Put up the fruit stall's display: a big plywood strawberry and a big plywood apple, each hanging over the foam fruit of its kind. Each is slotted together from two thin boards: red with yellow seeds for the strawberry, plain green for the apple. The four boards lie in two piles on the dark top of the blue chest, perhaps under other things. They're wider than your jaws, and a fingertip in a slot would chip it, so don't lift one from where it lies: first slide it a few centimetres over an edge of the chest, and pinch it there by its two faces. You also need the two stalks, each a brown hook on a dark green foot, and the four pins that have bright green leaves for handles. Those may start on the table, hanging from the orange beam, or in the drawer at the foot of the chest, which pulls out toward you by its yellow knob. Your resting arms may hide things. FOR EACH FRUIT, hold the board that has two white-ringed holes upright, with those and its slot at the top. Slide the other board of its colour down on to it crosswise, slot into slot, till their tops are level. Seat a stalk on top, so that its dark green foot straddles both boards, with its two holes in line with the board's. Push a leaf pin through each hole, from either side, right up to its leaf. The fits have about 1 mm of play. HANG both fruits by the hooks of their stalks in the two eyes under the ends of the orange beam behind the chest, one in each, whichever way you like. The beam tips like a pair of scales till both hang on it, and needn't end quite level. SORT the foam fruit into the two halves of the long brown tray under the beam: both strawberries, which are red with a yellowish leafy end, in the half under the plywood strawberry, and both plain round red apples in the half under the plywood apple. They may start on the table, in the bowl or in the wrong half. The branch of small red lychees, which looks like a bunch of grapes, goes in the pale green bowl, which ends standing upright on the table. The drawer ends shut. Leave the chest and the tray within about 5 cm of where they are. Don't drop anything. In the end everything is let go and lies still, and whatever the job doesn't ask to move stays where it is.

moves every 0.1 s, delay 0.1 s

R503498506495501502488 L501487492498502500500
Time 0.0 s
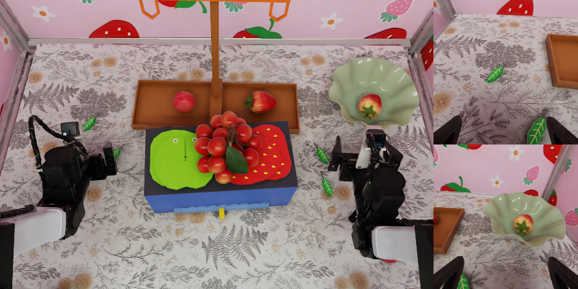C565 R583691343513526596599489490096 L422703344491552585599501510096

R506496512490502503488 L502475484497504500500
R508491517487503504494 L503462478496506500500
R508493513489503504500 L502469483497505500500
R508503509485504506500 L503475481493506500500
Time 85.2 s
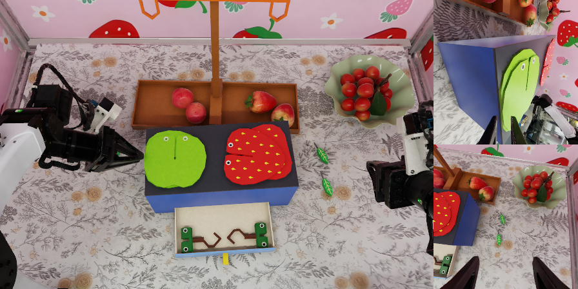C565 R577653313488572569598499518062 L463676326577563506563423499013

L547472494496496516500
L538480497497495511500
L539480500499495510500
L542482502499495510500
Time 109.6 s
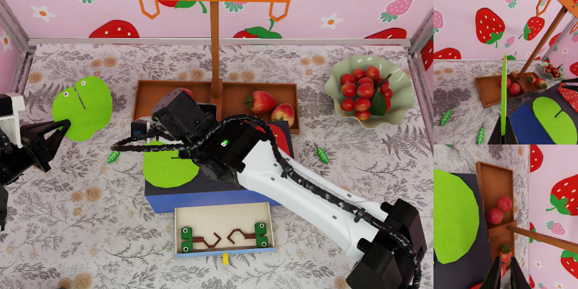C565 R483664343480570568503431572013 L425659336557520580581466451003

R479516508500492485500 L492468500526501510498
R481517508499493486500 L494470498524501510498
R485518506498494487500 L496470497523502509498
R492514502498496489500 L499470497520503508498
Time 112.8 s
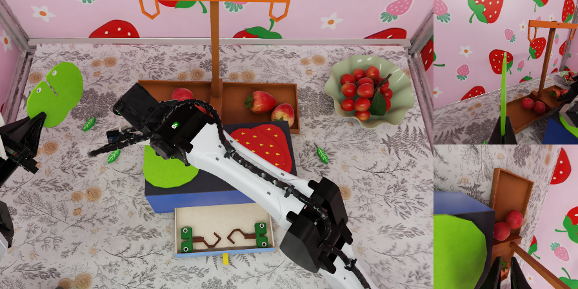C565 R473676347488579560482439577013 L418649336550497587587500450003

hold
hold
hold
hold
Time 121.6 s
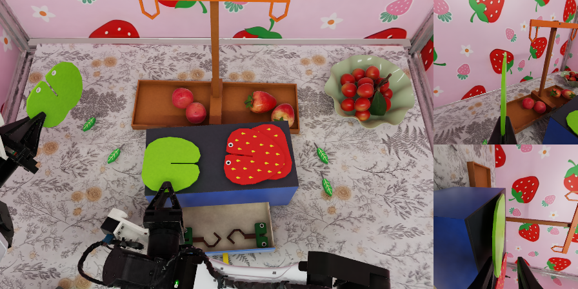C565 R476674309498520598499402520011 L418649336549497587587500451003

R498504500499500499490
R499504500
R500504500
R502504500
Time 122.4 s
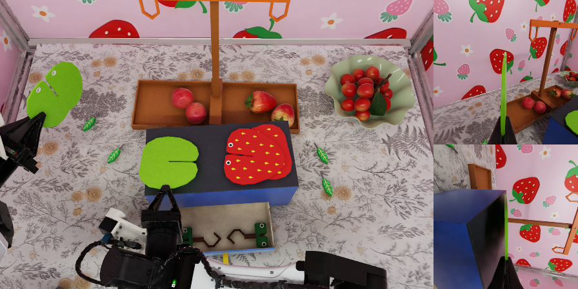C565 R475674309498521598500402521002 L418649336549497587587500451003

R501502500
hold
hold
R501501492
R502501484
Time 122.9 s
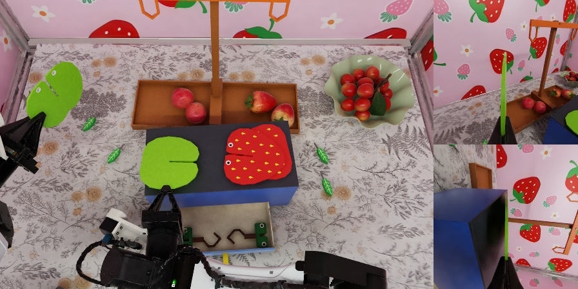C565 R475674309498521598500402521002 L418649336549497587587500451003

R503501478
R503501474
R503501480
R503501489
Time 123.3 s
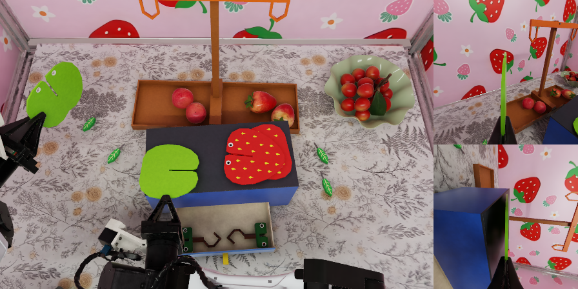C565 R475675302498521598499402521002 L418649336549497587587500451003

R504500496
R502500499500500500540
R502500499500500499540
R501500499501500500540
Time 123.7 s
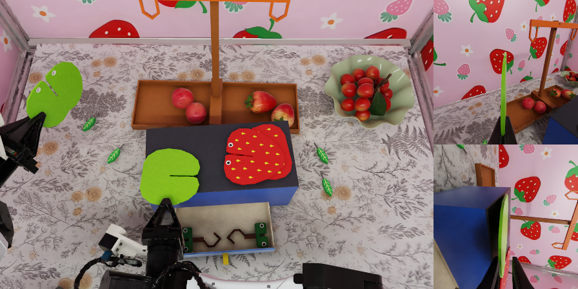C565 R476675301498522598499402522040 L418649336549497587587500451003

R501499499501500500530
R500498499501500501522
R500498499501500501508
hold
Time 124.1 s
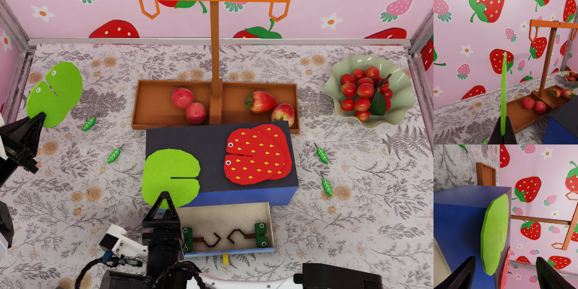C565 R476675301498522598498402522070 L418649336549497587587500451003

hold
R500498500
R500498506
R500498510
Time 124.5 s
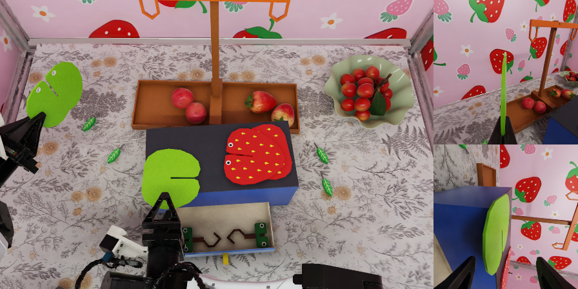C565 R476676301498522598499402522070 L418649336549497587587500451003

R500497513
R499495511
R499495512
R499495511
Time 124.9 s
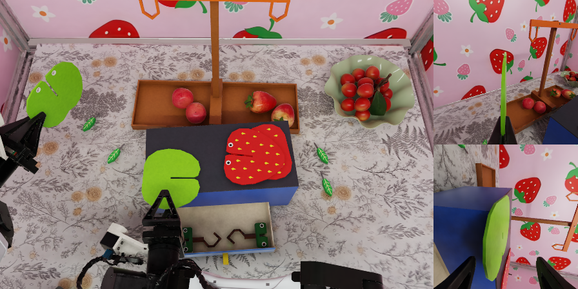C565 R476676303498521598498402520070 L418649336549497587587500451003

R499497512
R499497513
R498497511
R498497508
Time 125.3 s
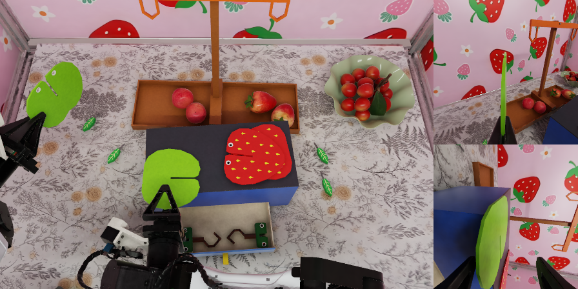C565 R476676306499520598498402520070 L418649336549497587587500451003

R498497505
R498498503
R499498503
R499498503
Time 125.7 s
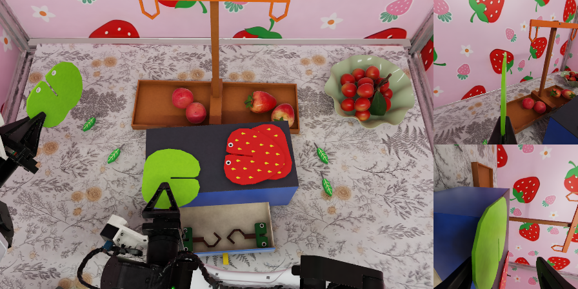C565 R476676306498520598498402520070 L418649336549497587587500451003

R500498503
R500497502
R500497501
R500496500
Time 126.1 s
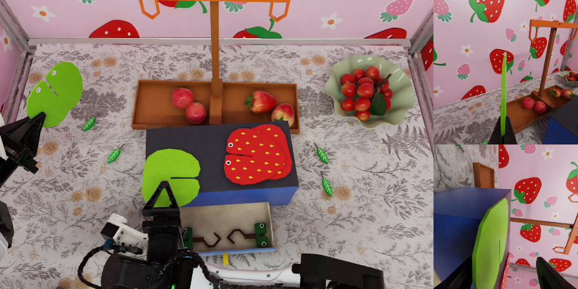C565 R476676307498521598498402521070 L418649336549497587587500451003

R500496500
R500496500
R500496500
R500497500
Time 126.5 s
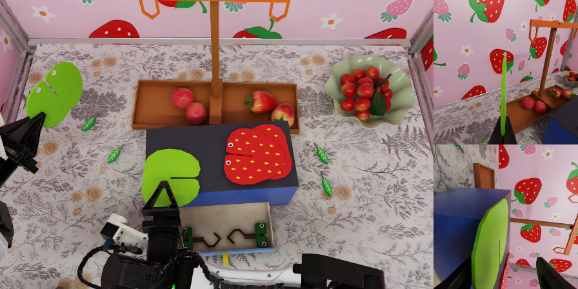C565 R475676307498521598498402521070 L418649336549497587587500451003

hold
hold
hold
hold
R500500500500500500460
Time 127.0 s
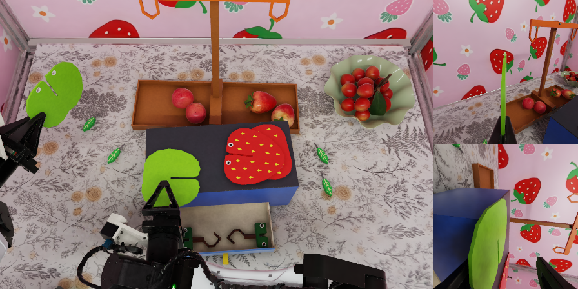C565 R475676307498521598498402521070 L418649336549497587587500451003

R500500500500500500460
R500499500500500500460
R500500500500500500469
R500500500500500500479
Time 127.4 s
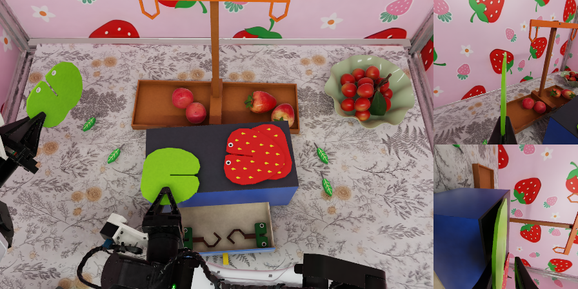C565 R475676307498521598498402521002 L418649336549497587587500451003

hold
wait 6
R501486501
R502471501500500502499
R506461506498498508499
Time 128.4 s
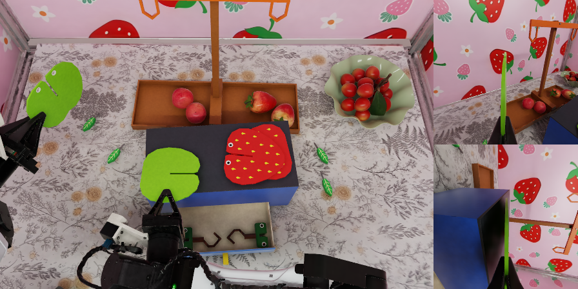C565 R476675307498521598498402521003 L418649336549497587587500451003

R509456511496496515499
R513462515494494519498
R514473515493492521498
R511481514493490521498
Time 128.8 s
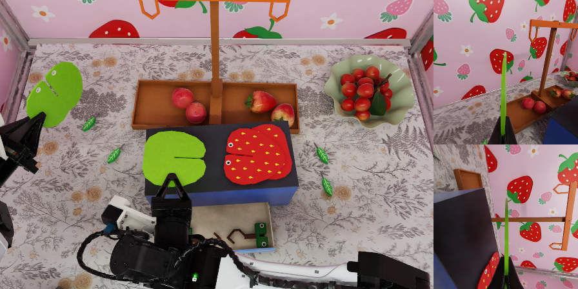C565 R482659312491524597516405525003 L418649336549497587587500451003

R507483514493489522498
R505480513493489524498
R504477513493489526498
R503476513492489528498
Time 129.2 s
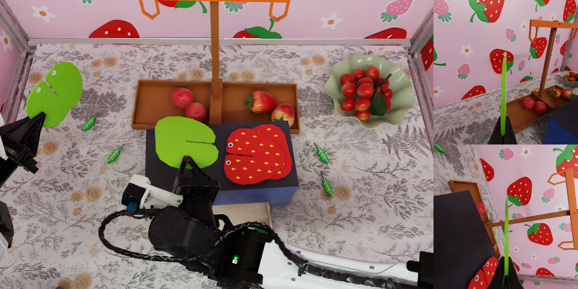C565 R488652317479527594533411533003 L418649336549497587587500451003

R503476513492488529498
R503476512492488529498
R503477511492488529498
R501475510492487529498
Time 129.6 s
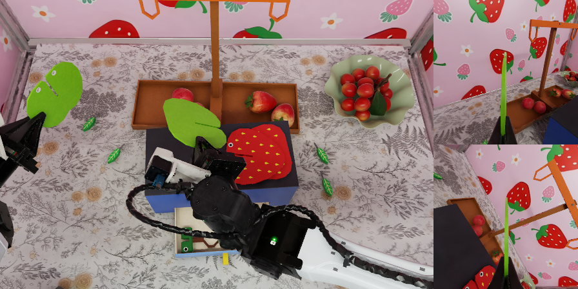C565 R495644323467527590551424541003 L418649336549497587587500451003

R501474510492487529498
R499476509493487527498 L513508501499503501498
R497478507494488526498 L526516503498507501498
R495480505494489523498 L535523504497509502498
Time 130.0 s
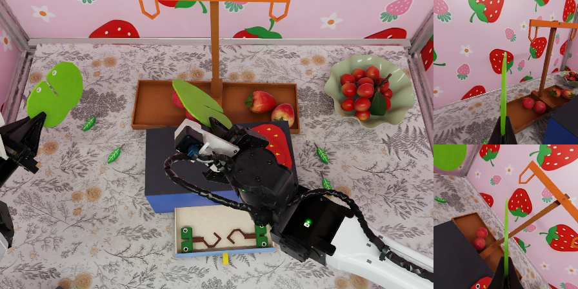C565 R499637328455523586564441550003 L421649336552497586586501448003

R496480505495489523498 L539526504496508502498
R498477505495489523498 L538525505496506501498
R499474506496490523498 L537522505497504501498
R499473505497490523498 L537516505497502501498
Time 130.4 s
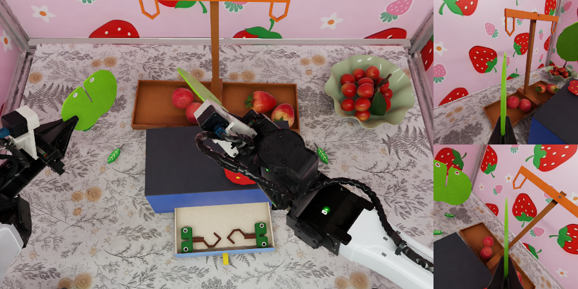C565 R502635331447521582569454556003 L434654336561499579579501439003

R498472505497490523498 L538511505498500500498
R499471506497490523498 L537507505499499500498
R500469506497490523498 L536505504499498500498
R500467506498490524498 L535502504500497499498
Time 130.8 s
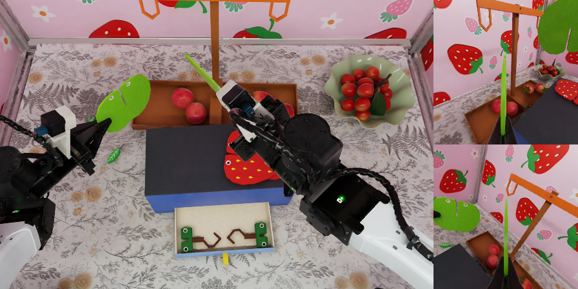C565 R506631335440516579573472562003 L451656337567500574574501433003

R500463505499490524498 L535501505500497499498
R500461505500490524498 L535499505500497498498
R501460505500489524498 L535499507500496498498
R501459506500490523498 L534497509500496498498
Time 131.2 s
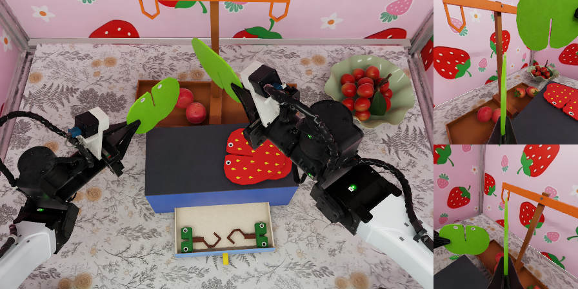C565 R509626338435509575575488566003 L465657335569501572572501431003

R498464503501491518498 L535492510501496498498
R493471500503492513498 L535487511503496497498
R491479498503494509498 L533487511503496497498
R491484499503495506498 L522490510502496497498
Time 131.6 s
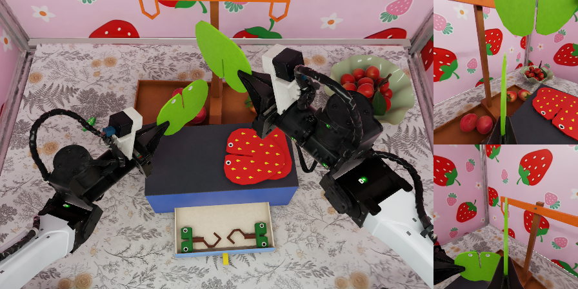C565 R510621339431502572572498569003 L479656336571501570570501429003

R493485501503497505498 L517490510502496497498
R493486501504497505498 L515489509503496497498
R494487501503498504498 L518489507503497497498
R496491501503498503498 L516490506502498498498
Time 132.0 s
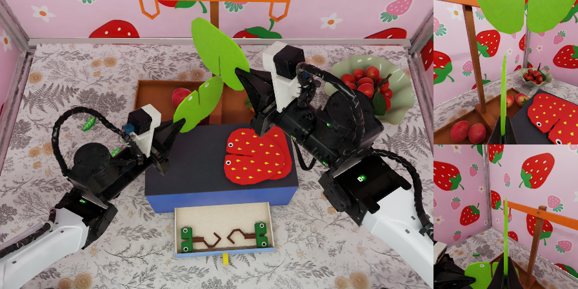C565 R509619339430499571571500570003 L486656336570500571571501430003

R498494500 L512491506502498498498
R499498500 L510491506502498498498
L510494506501498498498
R500502501 L510495505501498498498
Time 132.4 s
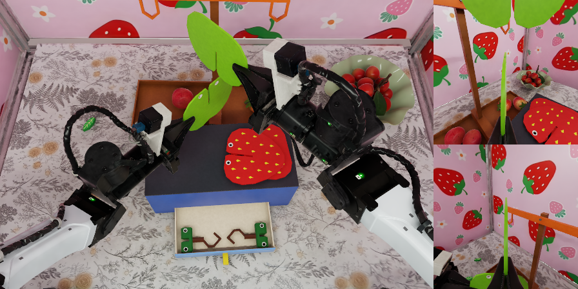C565 R508616339428496570570499572003 L489655337570500571571501430003

R501503501 L510494505502498498498
R500503501 L509493505502499498498
R500502500 L506492505502499497498
R500502500 L503492505502499497498
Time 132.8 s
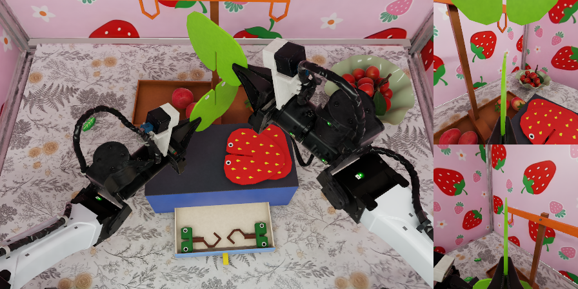C565 R508617339428496570570499572003 L492655337571500571571501429003

R501502500 L502492504502498498498
R500502500 L502493504502498498498
L502493504
R500502500 L502493504
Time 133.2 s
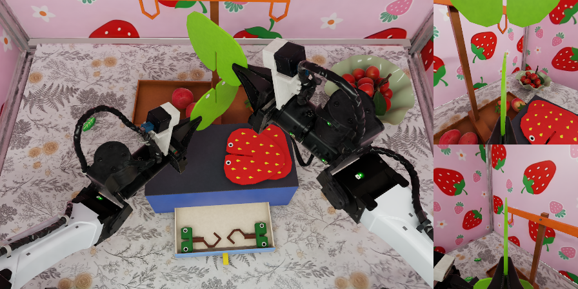C565 R508617339428496570570499572003 L492655337570499571571501430003

R501502500 L502494503
R501502500 L501496502
R500502500
hold
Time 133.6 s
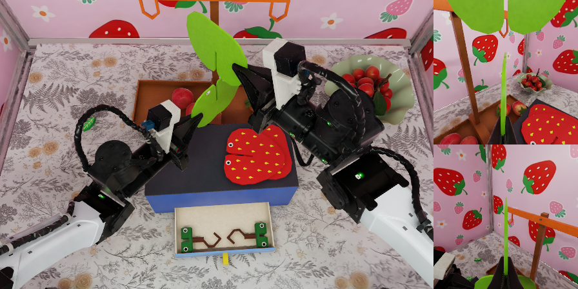C565 R508617339428496570570499572003 L492653338569497572572501431003

R500502500
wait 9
R500508501
R499514501
R498520501
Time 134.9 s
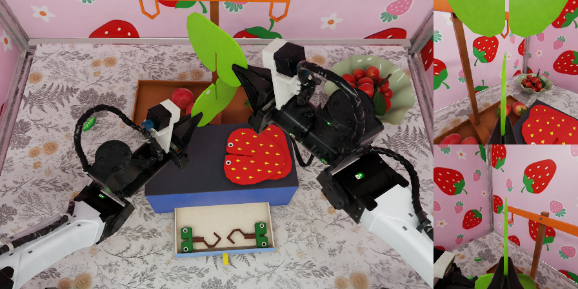C565 R508618339428497570570500572003 L492653338569497572572501431003

R498521501501499501498
R499517501
R499516501503499502498
R498513500504499502498
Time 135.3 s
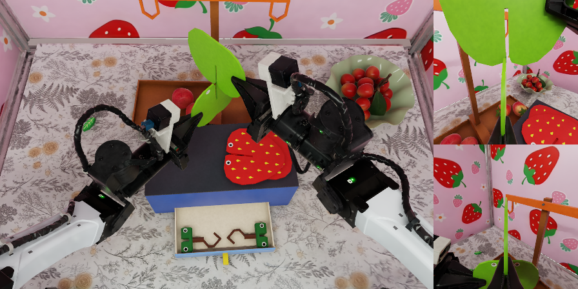C565 R508627339428500570570500572003 L492653338569497572572501431003

R498511500504499502498
R499508500503499502498
R499503500503499502498
R499502499503499502498
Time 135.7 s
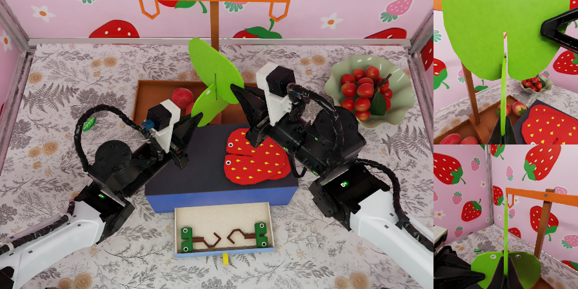C565 R508631339428500570570500572003 L492653338569497572572501431003

R499504499503499502498
R499507500503499501498
R499508500
R498506500
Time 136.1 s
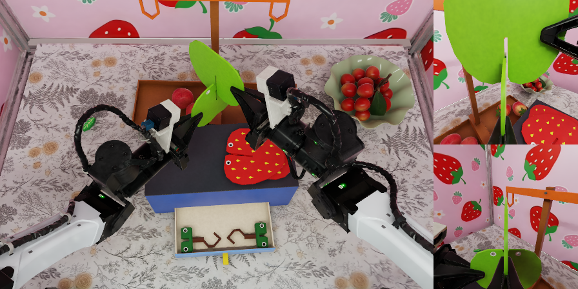C565 R508633339428499570570500572003 L492653338569497572572501431003

R499503500
hold
hold
hold
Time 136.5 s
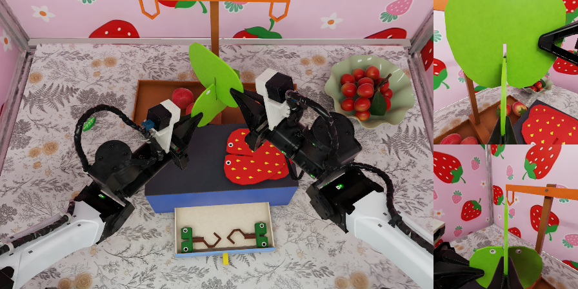C565 R508634339428498570570500572003 L492653338569497572572501431003

hold
hold
hold
hold
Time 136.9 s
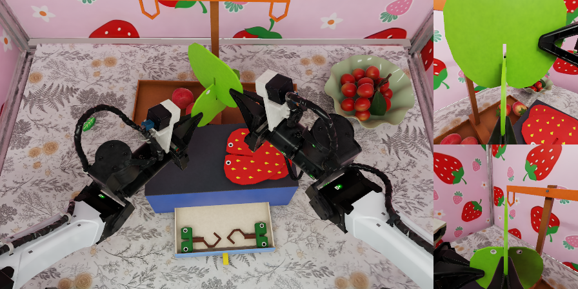C565 R508634339428497569569499572003 L492653338569497572572501431003

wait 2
R500502500499500500509
R501505500499500499500
R501506500
R501509501498500498500
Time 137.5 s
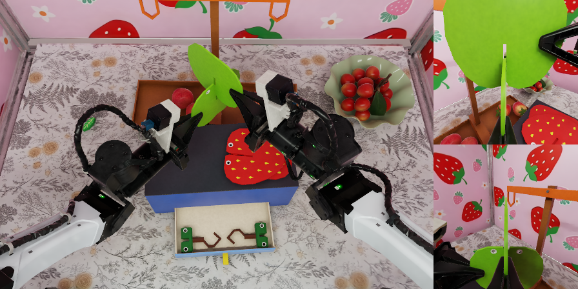C565 R508635339428497569569499572003 L492653338569497572572501431003

R500510501498500498500
R500510501498501498500
R500511501497501498500
R500511501497501498500
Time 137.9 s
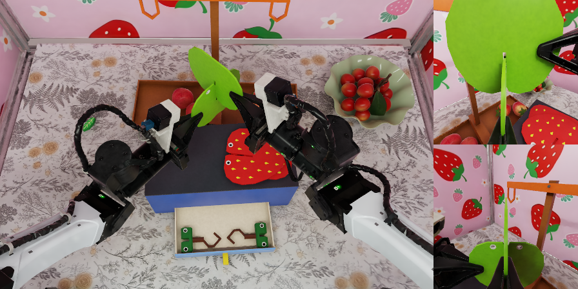C565 R508637339427499569569499573003 L492653338569497572572501431003

R501510501497501499500
R501512501497501499500
R501513501497501499500
R500513501497501499500
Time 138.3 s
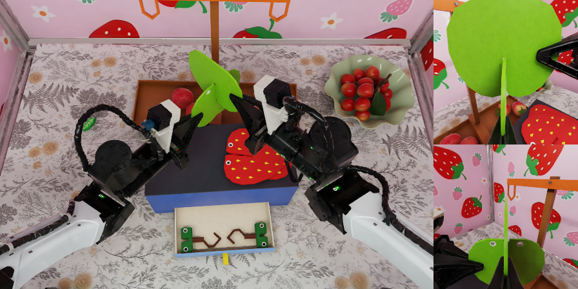C565 R508639339427499569569499573003 L492653338569497572572501431003

R500514502497501499500
R501515502497501499500
R501515501497501499500
R501516501497501499500
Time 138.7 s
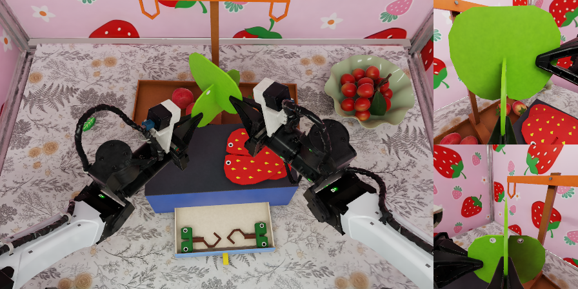C565 R508641339428499569569499572003 L492653338569498572572501431003

R500515501497500499500
R500511501
R500509500
R501508500
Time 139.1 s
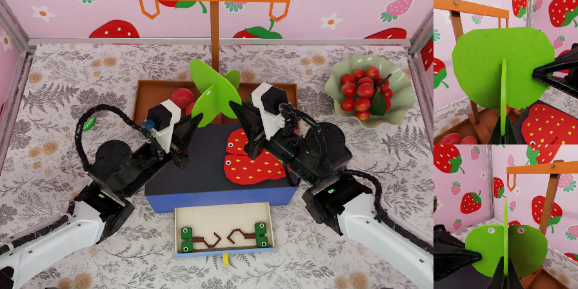C565 R508645340428501569569500572003 L492653338569498572572501431003

R501508500
R501509500
R501511500
R500511501
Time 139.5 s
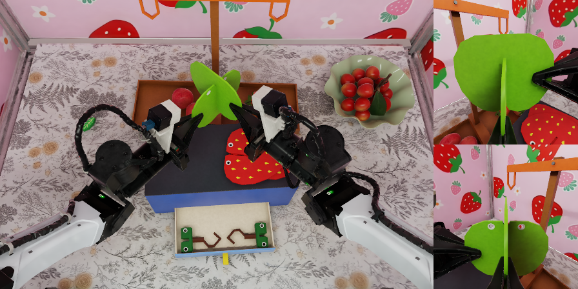C565 R508647339428501569569499572003 L492653338569498572572501431003

R500511501
R501512501499501500500
R501512500
R501513500
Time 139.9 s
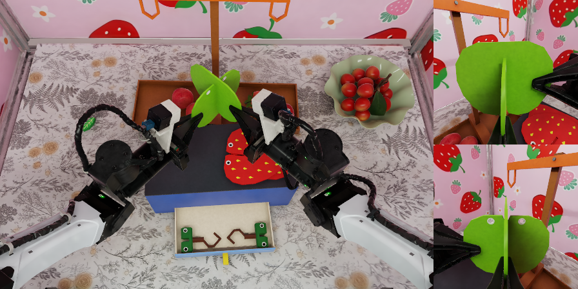C565 R508649339428500569569499572003 L492653338569497572572501431003

R501512500499500501500
R500511501
R500508501
R500504501
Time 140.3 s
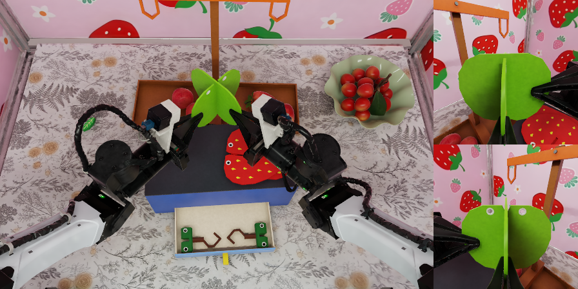C565 R508652340427499569569499573003 L492653338569497572572501431003

R501502500
R501502500
R501503500
R501503500
R501502500
R500502500
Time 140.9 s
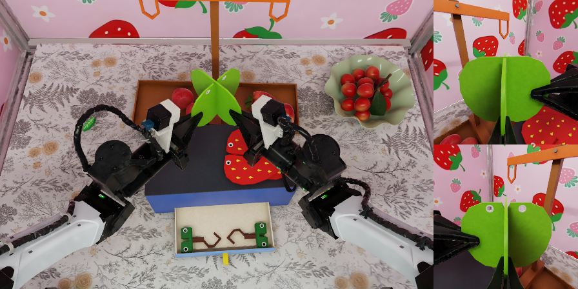C565 R508652340427499569569499573003 L492653338569497572572501431003

hold
hold
hold
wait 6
R500501500500500500523
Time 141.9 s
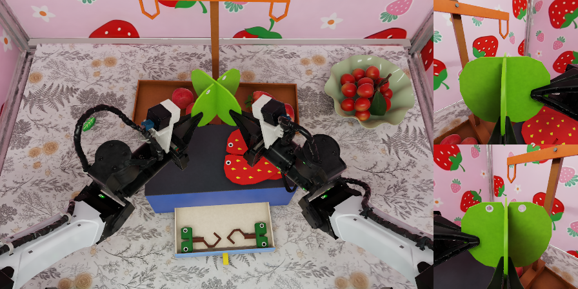C565 R508652339427499569569500573003 L492653338569497572572501431003

R500500500500500500523
R500499500500500500513
hold
R511500490
